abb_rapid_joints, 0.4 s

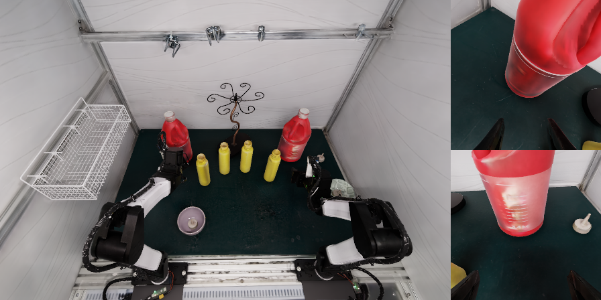R joints 0 85 24 37 2 4, 389 -311 99, 91 -3 -40, -6 -100 -4, 94. L joints -12 85 50 -2 -21 -34, 423 281 153, 81 20 -56, 41 -87 28, 46. Camera -134 61 880, 64 -1 -76, -2 -100 0
T_ROB_R: MoveAbsJ [0.5,84.8,23.7,37.3,1.8,3.7], vmax, fine, tool0;
T_ROB_R: g_MoveTo 93.8;
T_ROB_L: MoveAbsJ [-11.6,85.5,50.4,-1.6,-21.2,-34.4], vmax, fine, tool0;
T_ROB_L: g_MoveTo 46.5;

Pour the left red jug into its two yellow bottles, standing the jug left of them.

T_ROB_L: MoveAbsJ [-22.7,103.1,88.3,-40.3,-48.1,-58.5], vmax, fine, tool0;
T_ROB_L: g_MoveTo 46.3;
